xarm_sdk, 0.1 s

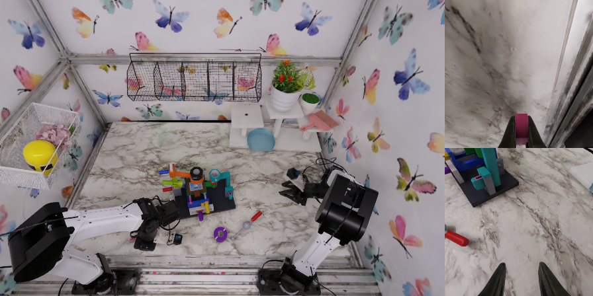R 312 -330 92, 35 74 -58, 91 -42 1, 35. L 127 189 39, 3 25 -97, -100 9 -1, 12. Camera -125 -75 881, 63 -1 -77, 0 -100 1
right.set_servo_cartesian([312.4, -329.7, 92.0, 178.7, -54.9, 66.0])
right.set_gripper_position(311)
left.set_servo_cartesian([127.0, 189.4, 39.3, -179.5, 14.8, -95.2])
left.set_gripper_position(106)

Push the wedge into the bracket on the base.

right.set_servo_cartesian([312.4, -329.7, 92.0, 178.9, -55.0, 65.9])
left.set_servo_cartesian([126.8, 188.6, 47.2, -179.3, 14.7, -95.3])
left.set_gripper_position(0)
